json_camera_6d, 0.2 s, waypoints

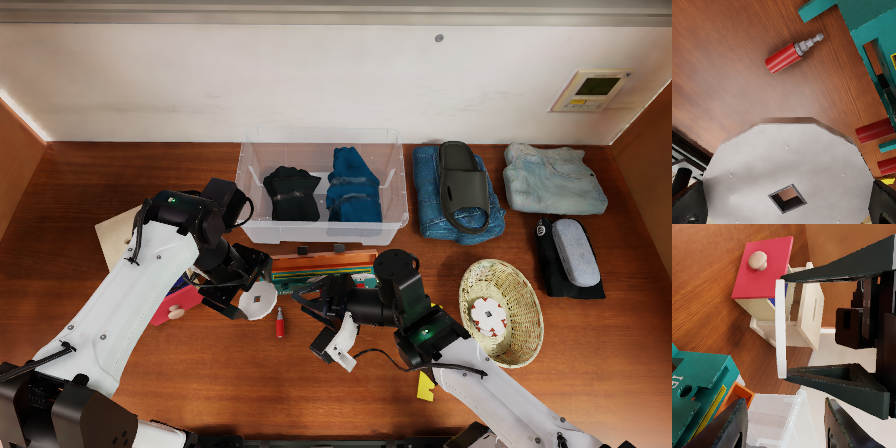R -55 133 629, -92 0 39, -31 -61 -73, 34. L -146 131 658, 29 60 75, 48 -77 43, 73. Camera 820, 1 -47 -88
{"right": {"position": [-0.055, 0.133, 0.629], "rotation": [-0.237, 0.791, -0.564, -0.314, -0.612, -0.726], "gripper": 0.034}, "left": {"position": [-0.146, 0.131, 0.658], "rotation": [-0.831, -0.234, 0.505, 0.477, -0.767, 0.429], "gripper": 0.073}}

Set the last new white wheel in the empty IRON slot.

{"right": {"position": [-0.057, 0.146, 0.631], "rotation": [-0.195, 0.793, -0.578, -0.319, -0.608, -0.727], "gripper": 0.035}, "left": {"position": [-0.146, 0.131, 0.658], "rotation": [-0.831, -0.233, 0.505, 0.476, -0.767, 0.430], "gripper": 0.063}}
